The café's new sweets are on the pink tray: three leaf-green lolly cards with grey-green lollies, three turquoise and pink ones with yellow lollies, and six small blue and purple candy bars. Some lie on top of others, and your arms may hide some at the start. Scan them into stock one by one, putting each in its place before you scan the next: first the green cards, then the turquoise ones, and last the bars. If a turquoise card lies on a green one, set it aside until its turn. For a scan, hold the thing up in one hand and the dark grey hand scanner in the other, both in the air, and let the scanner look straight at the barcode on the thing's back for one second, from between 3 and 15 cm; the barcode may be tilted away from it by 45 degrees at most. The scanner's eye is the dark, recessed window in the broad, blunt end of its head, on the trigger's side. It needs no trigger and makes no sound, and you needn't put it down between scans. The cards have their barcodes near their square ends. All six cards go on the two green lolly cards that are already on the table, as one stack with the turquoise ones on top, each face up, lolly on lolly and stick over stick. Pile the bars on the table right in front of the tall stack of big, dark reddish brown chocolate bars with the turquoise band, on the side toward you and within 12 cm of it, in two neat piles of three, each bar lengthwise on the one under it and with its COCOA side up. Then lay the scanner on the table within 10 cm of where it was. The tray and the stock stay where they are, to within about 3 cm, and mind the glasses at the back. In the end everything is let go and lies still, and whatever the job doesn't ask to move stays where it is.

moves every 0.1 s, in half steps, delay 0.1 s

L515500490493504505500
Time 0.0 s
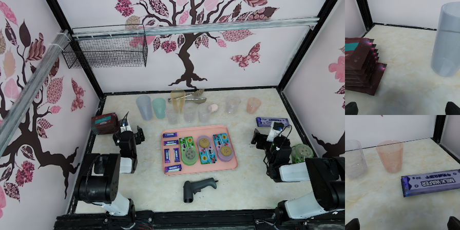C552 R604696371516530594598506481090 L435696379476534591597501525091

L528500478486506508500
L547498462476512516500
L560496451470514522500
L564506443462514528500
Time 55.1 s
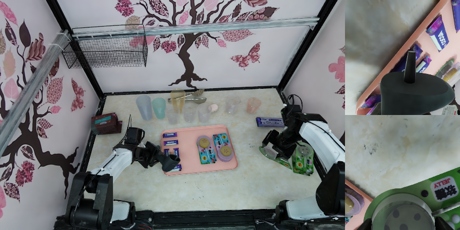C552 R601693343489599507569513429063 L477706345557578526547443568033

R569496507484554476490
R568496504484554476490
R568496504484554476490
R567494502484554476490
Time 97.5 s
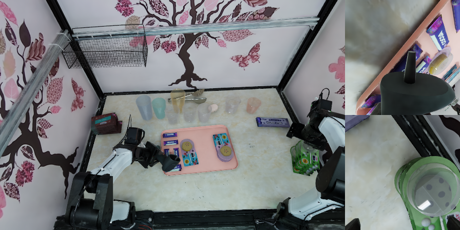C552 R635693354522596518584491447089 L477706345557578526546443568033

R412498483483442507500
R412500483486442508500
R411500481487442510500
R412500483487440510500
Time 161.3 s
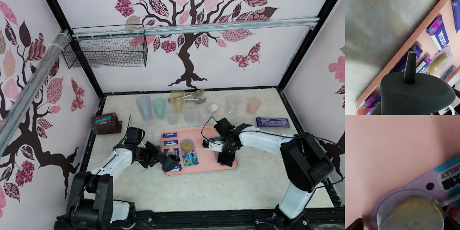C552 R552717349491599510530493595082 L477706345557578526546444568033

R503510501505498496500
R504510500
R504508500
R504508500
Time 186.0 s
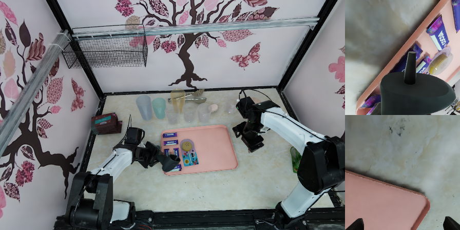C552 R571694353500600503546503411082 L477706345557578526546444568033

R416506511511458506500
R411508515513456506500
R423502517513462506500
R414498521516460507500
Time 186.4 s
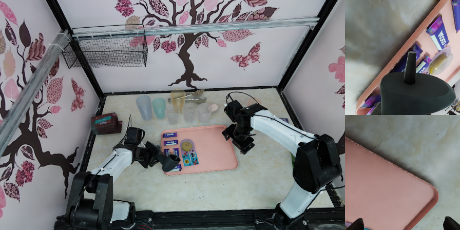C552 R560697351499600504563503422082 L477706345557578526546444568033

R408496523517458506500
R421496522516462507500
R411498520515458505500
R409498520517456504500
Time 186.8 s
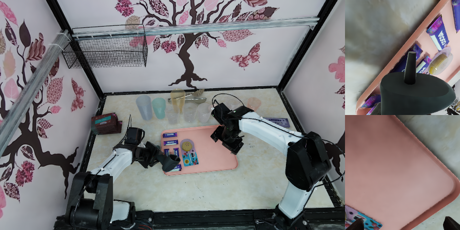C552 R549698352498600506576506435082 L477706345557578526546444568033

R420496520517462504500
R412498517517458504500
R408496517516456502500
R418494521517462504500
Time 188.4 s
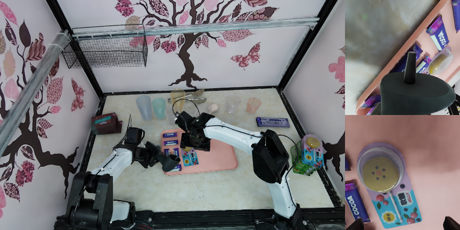C552 R516703355496598517599507488082 L477706345557578526546444568033

R457492504507482506500
R458492503507482506500
R464490506507486506500
R469490503507488506500
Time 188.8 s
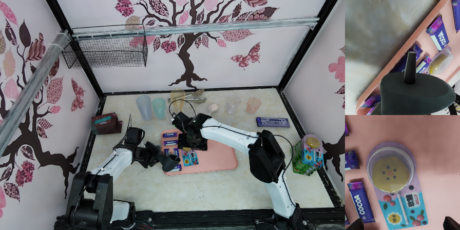C552 R513704355495598517599506492082 L477706345557578526546444568033

R474488504505490507500
R475488503505492507500
R475488503505492507500
R475490503505492507500
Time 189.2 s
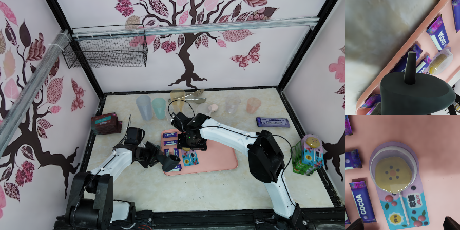C552 R513703355495598518600507494082 L477706345557578526546444568033

R477490502504494505500
R484494502504496505500
R489498504
R497500503
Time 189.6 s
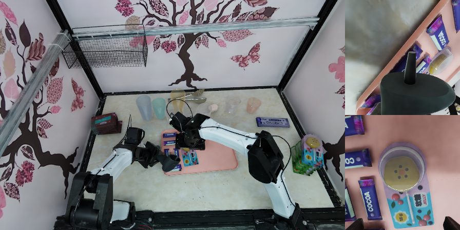C552 R510702356492598519600508497082 L477706345557578526546444568033

hold
hold
hold
R503502497
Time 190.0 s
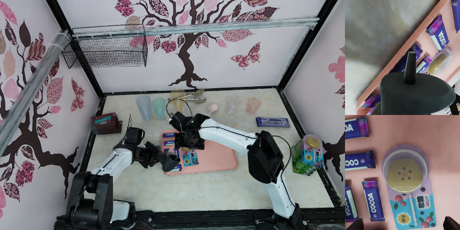C552 R509702356491598520600509497082 L477706345557578526546444568033

R503502497
R503502497
hold
hold
hold
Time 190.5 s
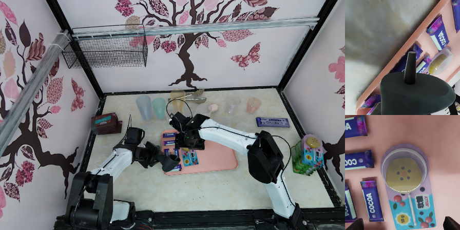C552 R510703356492598520600509497082 L477706345557578526546444568033

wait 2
R500508517
R500518534498500501500
R497534548
R495542558496500501500
R497536548
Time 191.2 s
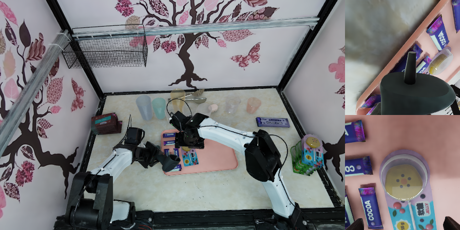C552 R510708361493598518600508496082 L477706345557578526546444568033

R492532535
R491526525500496504500
R487524522500496504500
R490524519
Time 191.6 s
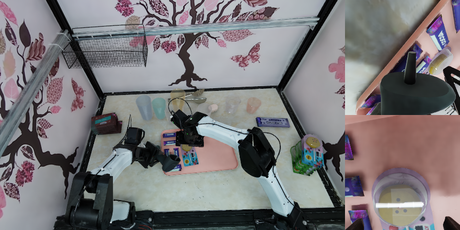C552 R510712364493598518600508496082 L477706345557578526546444568033

R491524516
R492522514
R494522511
R497526508
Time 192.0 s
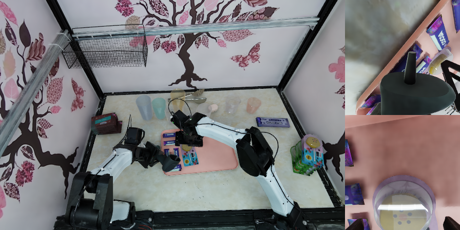C552 R509713365491598519599509496082 L477706345557578526546444568033

R500532504
R503532501
R503528501
R503522501
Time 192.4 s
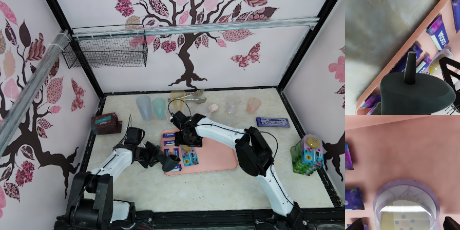C552 R509715365491598519599510496082 L477706345557578526546444568033

R501518504
R503518501
R503518501
R503516501
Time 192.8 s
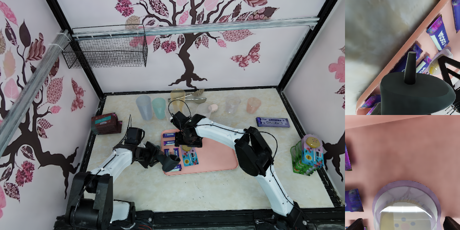C552 R509717366491598518599510497082 L477706345557578526546444568033

R503510501
R503506501
R501504502
R501504502
R501504502
R501504502
R501504502
R501504502
R501504502
hold
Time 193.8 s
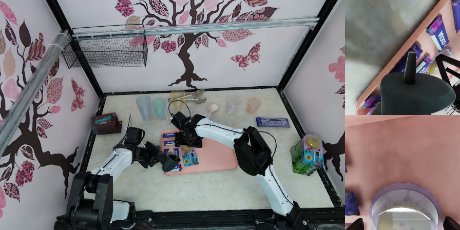C552 R509717366491598518599510497082 L477706345557578526546444568033

hold
R500504500
R500504500
R502504499500500500482
R500504500500500500482
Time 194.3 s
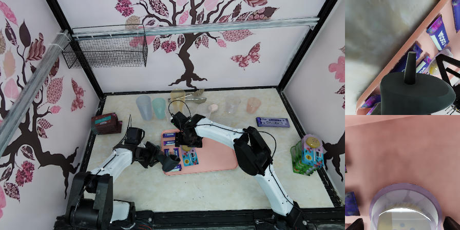C552 R510717366491598518599510497070 L477706345557578526546444568033

R497504499500500500490
R500500494
R500502494
R500502494
R500494494
R500488494
R500482494
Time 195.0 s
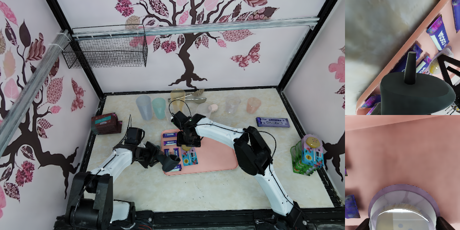C552 R509717366491598518599510497066 L477706345557578526546444568033

R500476494
R500476494
R500476494
R500478494
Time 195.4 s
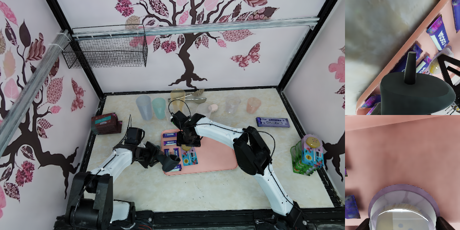C552 R509717366492598517600509497066 L477706345557578526546444568033

R500476494
R500476494
R500478494
R498480494
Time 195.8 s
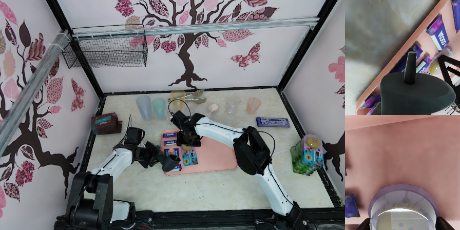C552 R510716366492598517600508497065 L477706345557578526546444568033

R497482497
R497482497
R497482499
R496484501
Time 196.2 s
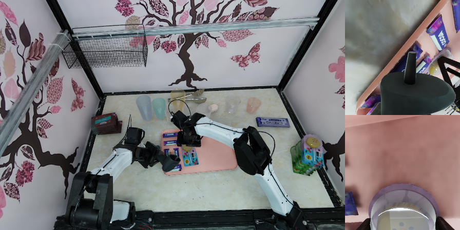C552 R510716366493598516600508497065 L477706345557578526546444568033

R499484503
R499484503
R497486503
R497490503
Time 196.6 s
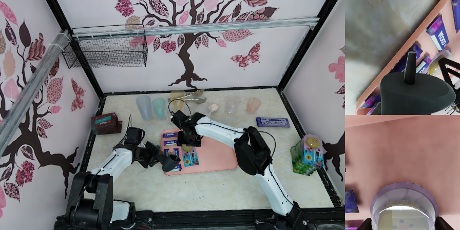C552 R510715366492598517600508497064 L477706345557578526546444568033

hold
hold
R498504501
R498504501
R499504503
R501504502
hold
R498504501
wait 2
R501504502500500500517
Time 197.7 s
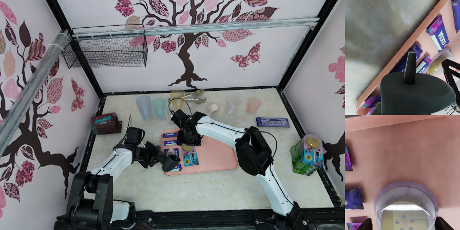C552 R510714366492598517600509496064 L477706345557578526546444568033

R501504502500500500517
R500504500500500500510
R501504497
R501504497
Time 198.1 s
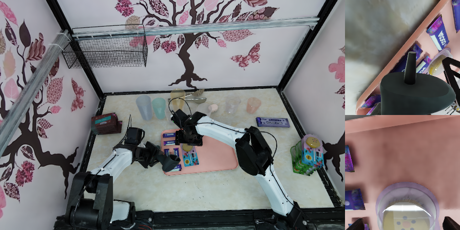C552 R509714366491598518599510496081 L477706345557578526546444568033

R504504499
R505504496493500498500
R505504496487502499500
R504508494481502496500
R503516492477502496500
